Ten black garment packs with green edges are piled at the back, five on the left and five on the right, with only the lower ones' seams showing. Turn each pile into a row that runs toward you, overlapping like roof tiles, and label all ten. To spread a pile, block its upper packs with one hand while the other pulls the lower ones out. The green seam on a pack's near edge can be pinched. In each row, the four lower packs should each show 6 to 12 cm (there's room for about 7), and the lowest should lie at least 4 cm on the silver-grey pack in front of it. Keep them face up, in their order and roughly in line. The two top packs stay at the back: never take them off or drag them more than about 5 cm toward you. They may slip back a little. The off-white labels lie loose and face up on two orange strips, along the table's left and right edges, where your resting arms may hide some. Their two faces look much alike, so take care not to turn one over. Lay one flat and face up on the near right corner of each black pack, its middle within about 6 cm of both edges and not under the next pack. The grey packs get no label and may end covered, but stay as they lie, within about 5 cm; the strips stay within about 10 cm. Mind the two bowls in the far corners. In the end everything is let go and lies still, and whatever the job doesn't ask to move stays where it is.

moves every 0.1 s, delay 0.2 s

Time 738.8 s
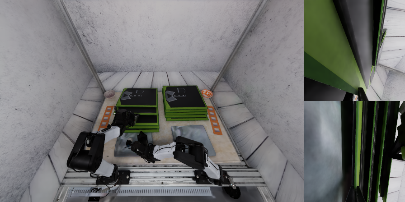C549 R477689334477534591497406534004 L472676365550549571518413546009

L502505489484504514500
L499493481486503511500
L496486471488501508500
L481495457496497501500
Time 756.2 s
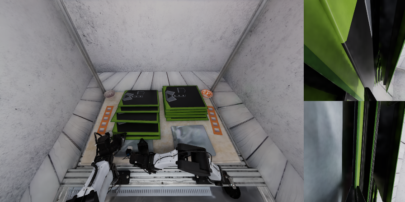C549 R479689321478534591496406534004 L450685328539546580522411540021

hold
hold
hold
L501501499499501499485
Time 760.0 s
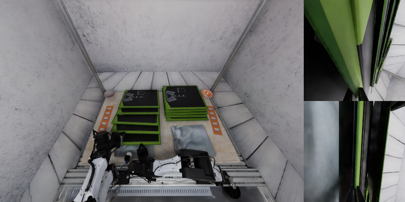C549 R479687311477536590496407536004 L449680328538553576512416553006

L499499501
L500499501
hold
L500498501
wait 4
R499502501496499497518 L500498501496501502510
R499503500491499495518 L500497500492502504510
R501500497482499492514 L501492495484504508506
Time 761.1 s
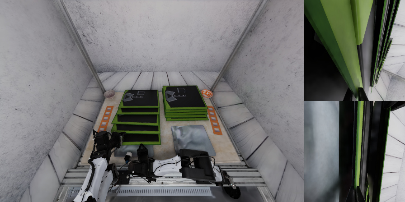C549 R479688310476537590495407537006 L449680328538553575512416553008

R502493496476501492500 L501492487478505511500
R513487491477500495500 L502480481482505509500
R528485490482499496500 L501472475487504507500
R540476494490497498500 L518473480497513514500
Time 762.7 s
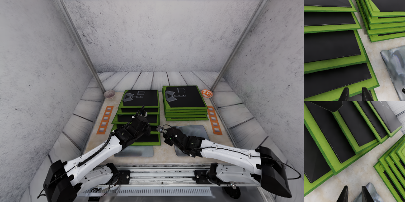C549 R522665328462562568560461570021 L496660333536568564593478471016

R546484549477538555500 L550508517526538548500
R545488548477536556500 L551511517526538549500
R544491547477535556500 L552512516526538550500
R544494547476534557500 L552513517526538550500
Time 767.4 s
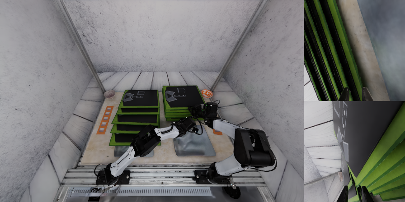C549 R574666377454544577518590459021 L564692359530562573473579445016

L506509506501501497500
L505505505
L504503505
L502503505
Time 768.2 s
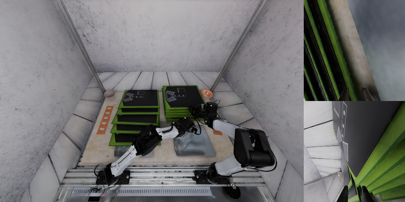C549 R574666377454544577518589459021 L565696360532561572473579445016

L501502503
L501502501
hold
hold
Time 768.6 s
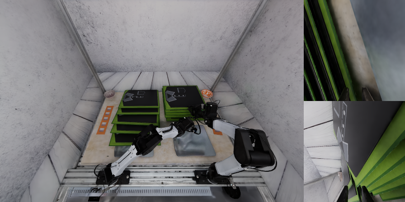C549 R574666377454544577518589459021 L565697362532560573474580445016

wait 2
L498501502
L495500505500499501500
L492501508500498500500
L490501511500497500500
L491501510500497500500
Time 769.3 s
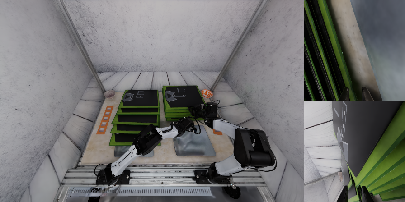C549 R574666377454544577518589459021 L565697362532561573474580445016

L493499507
L496499504
L496499503
L496499503
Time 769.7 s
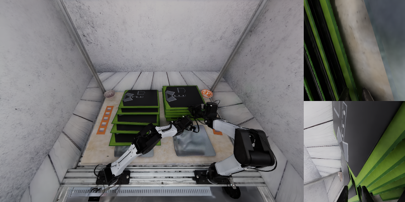C549 R574666377454544577518589459021 L563697365531561573475579445016

L496499503
L496499503
L496499503
L496499503
L496499503
L496500502
L497500502
L497500502
L497500502
L497500502500499500484
L497500502500499500484
L498498502500499501489
L498498502501500502489
L498498501501500502489
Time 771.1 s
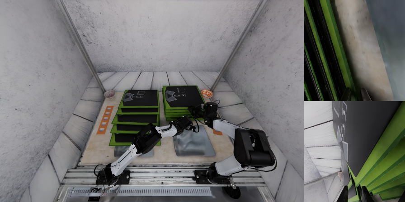C549 R574666377454544577518589459021 L563698365531561573477579444011

L498497501502500501490
L498495502504500500490
L498490502509500497490
L498485502513501494490
L498481498516502493490
L499476494517502492491
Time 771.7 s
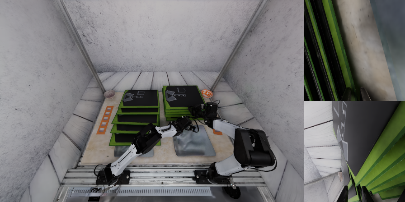C549 R574666377454544577518589459021 L562697365533556576480583448010

L499476493515501494491
L501479493513500496492
L502482493509500499493
L503484493507500500494
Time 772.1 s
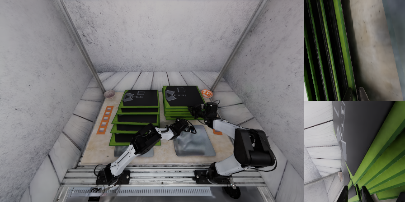C549 R574666377454544577518589459021 L561695365539545581486589457007

L503486493505500501494
L503487493504500501494
L503487493504500501494
L503487493504500501494
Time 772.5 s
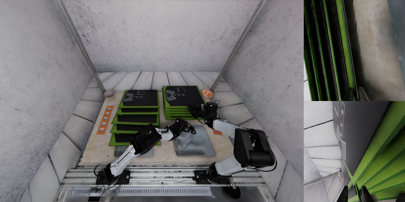C549 R574666377454544577518589459021 L561694365539542582487591460006

L503488493504500501494
L501488496503500501494
L502489496
L503490497
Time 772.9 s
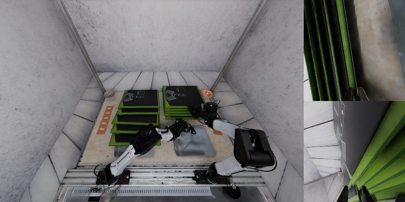C549 R574666377454544577518589459021 L561693365538540583487591462006

L504491497
L504491498
L504492498
L504492499
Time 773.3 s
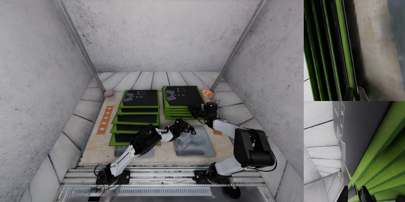C549 R574666377454544577518589459021 L560693365537540584486592462006

L504492499
L504493500
L504493500
L504494500
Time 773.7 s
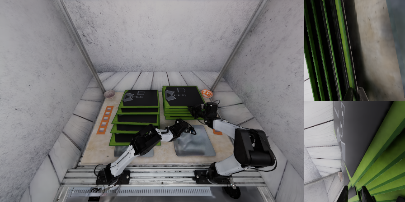C549 R574666377454544577518589459021 L560693364537540584486591462006

L504494500
L503493504502500497495
L502491508503500496495
L502492508503500496495
L503492507503500496495
L503492507503500496495
L503492507503500496495
L503492507503500496495
L503492507503500496495
L503492507503500496495
L503492507503500496495
R494502503501500501500 L503492506503500496495
R488504505501501501500 L504493505502500496495
R479507510503502501500 L504494504502500496495
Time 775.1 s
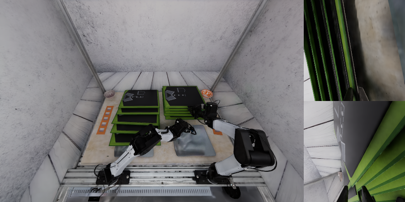C549 R574666377454544577518589459021 L560692364537540584485592463006

R472510513504503501500 L504496503501500496495
R480515512503504501500 L503498502500500497495
R491519509503504501500 L503500501
R501516506503504501500 L502503500
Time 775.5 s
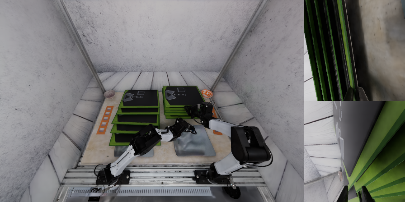C549 R566669380453543577518590460021 L561690365537537585487593465005

R503515503502503501500 L501505500
R502511500 L500507499
R501507499 L500507499
R501507498 L499507499
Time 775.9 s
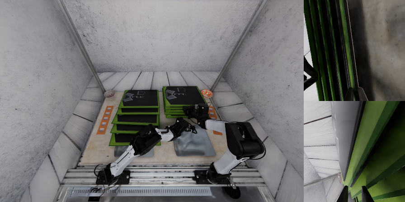C549 R565673382454541579517591462021 L562689366538536585488593466005

R501508497 L499506499
R501509496 L499506499
R501510496 L499506499
R501509497 L499506499
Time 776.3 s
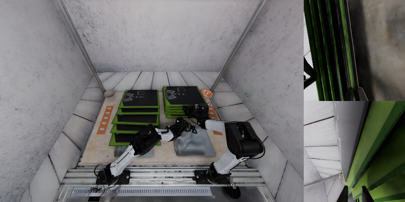C549 R565672382455540580516592464021 L562689366538536585489593466005

R501505499 L499506499
R501502499 L499506499
R500502499 L499505499
R500502499 L499505499
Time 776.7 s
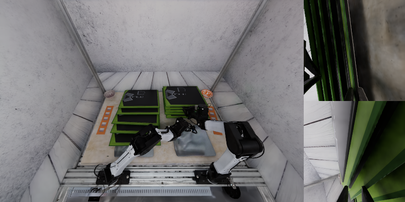C549 R565674382455540580516591463021 L562689366538536585490593466005

L499505499
L499505499
L499505499
L499505499
L499504499
L499505499
L499504499
L499504499
L499504499
L499504499
L499504499
L499503499
L499503499
L499503500
R500498501 L499503499
R500497503 L499503499
R500495505 L499503499
R500493506 L499503500
R500493506 L499503500
R500493506 L499502500
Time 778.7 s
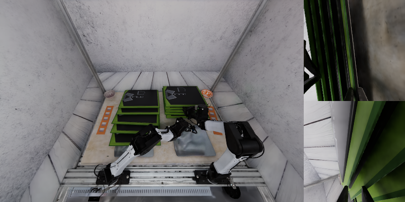C549 R565674382455541580516591462021 L562689366538536585490593465005

R500493505 L499502499
R500492505 L499502500
R500492505 L499502500
R500492505 L499502500
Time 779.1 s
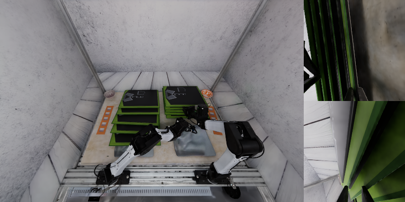C549 R565674382455542579516591461021 L562689366538536585490593465005

R500492505 L499502500
R500493504 L499502500
R500494503 L499502500
R500497502 L499502500
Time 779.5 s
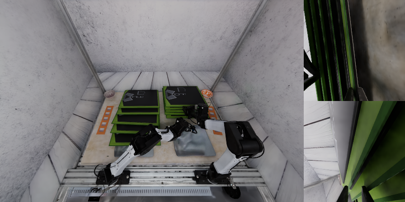C549 R565673383455542579516591461021 L562689366538536585490593465005

R500497501
R500497501
R500498501
R500498501
R500498501
R500498501
R500498501
R500498501
R500498501
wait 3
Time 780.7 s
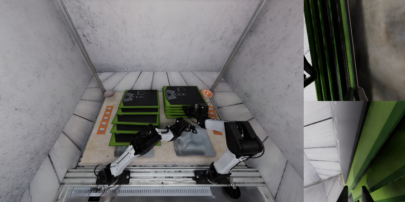C549 R565673383455541579516591462021 L562689366538536585490593465005

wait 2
R509501504500506497500
R519503508500512494500
R528504510500517492500
R533505511500520490500
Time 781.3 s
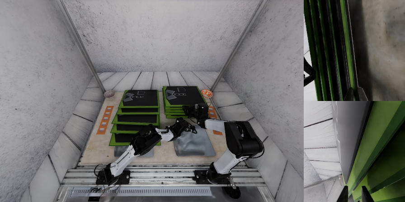C549 R566673384457541580516591462021 L562689366538536585490593465005

R529505508500518491500
R525504505500515493500
R516504502499510495500
R510503501499506497500
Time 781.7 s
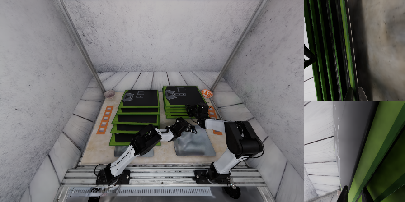C549 R574673387475543587517590460021 L562689365538536585490593465005

R506503500499504498500
R504503499499502498500
R503503499
R503503499
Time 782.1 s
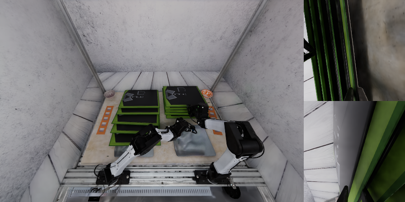C549 R576673387479543588517590460021 L562690365538536585490593465005

R502503499
R501503499
R501502498
R500502498
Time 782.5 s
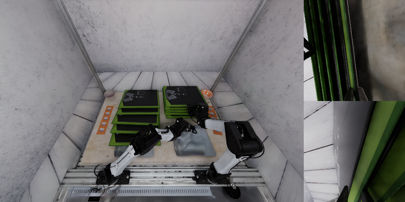C549 R577673387481543588517590460021 L562690365538537585489593465005

R499502498
R499502498
R499501499
hold
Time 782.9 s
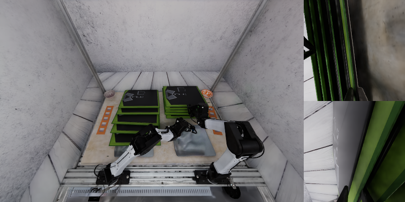C549 R577674387481544588518590459021 L562690366538537585489593465005

hold
hold
hold
R499500500500500501479
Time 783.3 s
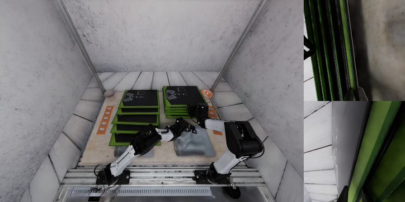C549 R577674387481544588518589459021 L562690366538537585489593465005

R500500500500500501479
R500499500500500501492
R499498500501499499495
R499498500501499499495
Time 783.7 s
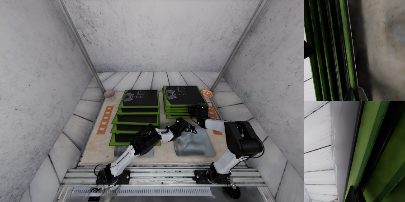C549 R577674387481545587516589458006 L562690366538537585489593465005

R499498500501499499495
R500495500498501501495
R501491501496502504495
R502488501493504507495
R503486499491505508495
R502488499493504506495 L500500496
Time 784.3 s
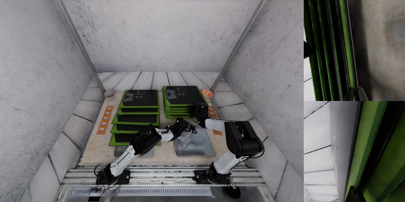C549 R577674387481547586514588455005 L562690366538537585489593465005

R502492498495503504496 L500500492
R503496498497503503496 L501501484
R503498497498502502496 L501501476
R503499498498502502496 L500500472500499499496
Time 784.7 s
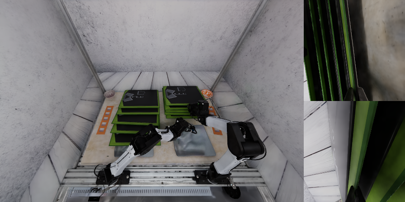C549 R576672388481550585510587451005 L562690365538536585489593465005

R503500498498502501496 L502498465
R503501498 L504495461
R503501499 L505495459500499499496
R503501499 L505495463
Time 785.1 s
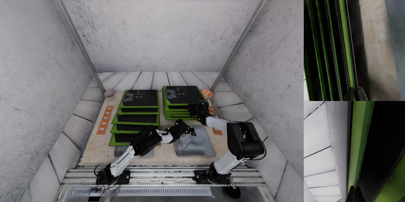C549 R576672387480550584508587451005 L560692362538535586489593466005

R503501499 L505495467
R503501499 L505495474
R503501499 L506495479
R504501499 L506495481
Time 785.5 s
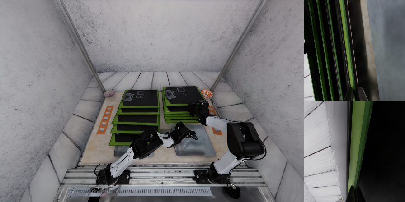C549 R576672387480550584508586450005 L560692356536534587490594467005

R503501499 L506495482
R503501499 L506495482
R503501499 L506495482
R503501499 L505495484
R503500499 L505496488
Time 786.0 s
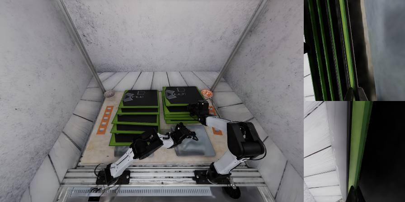C549 R576672387480551584508586450004 L560691354536534587490594467005

R502500500 L504495494
L503495498
L503496499
L503496500
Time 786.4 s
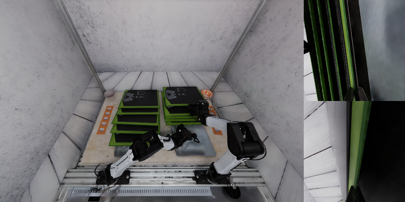C549 R577672387481551584507586450004 L560691351535535587490594467005

L503497500
L503497500
L503497500
L503497500
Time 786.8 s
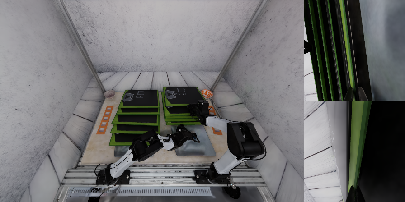C549 R577672387481551584507586450004 L560691351535535587490594466005

L503498500
L503498500
L503498500
L503498500
L503498500
L503498500
L503498500
L503498500
L503498500
R501505498495500498518 L502498500
R501509496491499497518 L502498500
R500502488486498496515 L502498500
R496488484485497497500 L502498500
R486480471494491501500 L502498500
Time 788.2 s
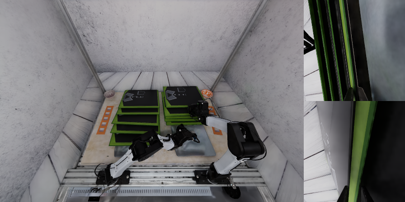C549 R579675385485558580509582443021 L561691351535535587490593466005

R476479460503485504500 L502498500
R463491450512476509500 L502498500
R452501447518469512500 L502498500
R453498462519470513500 L502498500
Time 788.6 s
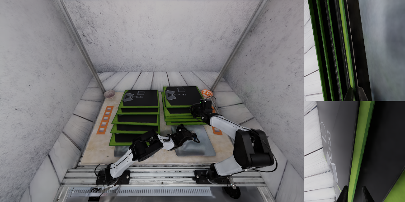C549 R579669376484561577513579440022 L561691351536535586489593466005

R458487477520474512500 L502498500
R468475495518481510500 L502498500
R475474501515486508500 L501498500
R481479502511489506500 L501498500
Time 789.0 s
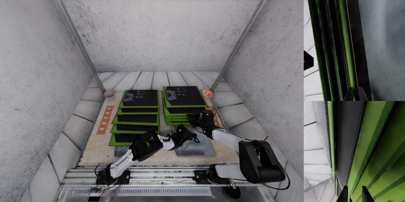C549 R570675363464553577518585450022 L561691350536536586489593466005

R483485500508491505500 L501498501
R485489498506492504500 L501498501
R486491498505492504500 L501498500
R489493498504494503500 L501498500
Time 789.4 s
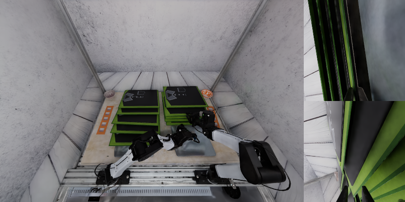C549 R568671364458546579518589458022 L561691350536536586489593466005

R491495499503495502500 L501498501
R494498499501497501500 L500498501
R496500499
R498502499
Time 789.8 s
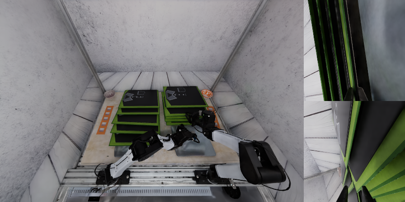C549 R566669363454542578517591462022 L561691350536536586489593466005

R499502499
R500502500
R501502500
R502502500
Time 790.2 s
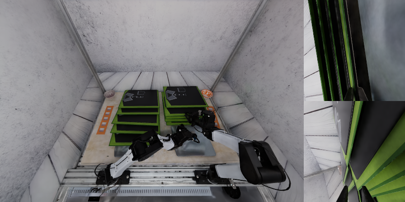C549 R565668363452541578518591463022 L561691350537536586489593466005

R502502500
R501502500
R502502500
R501502500
R501502500
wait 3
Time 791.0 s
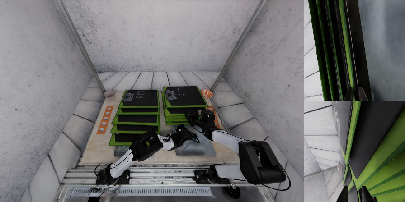C549 R565669363452542577518591462022 L561691350537536586489593466005

R501507502
R502513503
R501521503
R501525502
R500518502
R500509504504500501500
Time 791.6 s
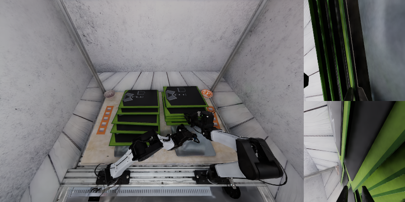C549 R564675363452544576518589459022 L561691350537536586489593466005

R500500505505500501500
R501498504505500501500
R501499502503500500500
hold
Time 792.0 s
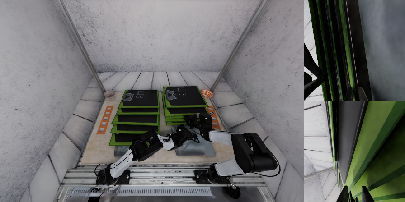C549 R564677363452543576518590461022 L561691350537536586489593466005

R501501501
R501501501
R501502501
R501502500
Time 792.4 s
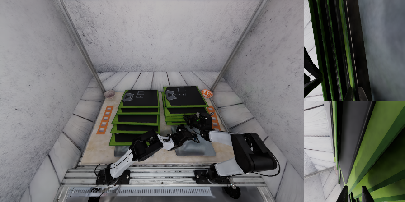C549 R564677364452542577518591462022 L561691350537535586489593466005

hold
hold
hold
hold
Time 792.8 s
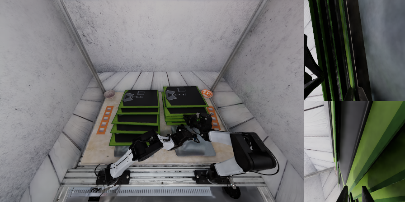C549 R564678364452542577518591462022 L561691350537535586489593466005

hold
R509501504500506498500
R518503509501512495500
R527504511501517492500
R533504513501520491500
R529504510500518492500
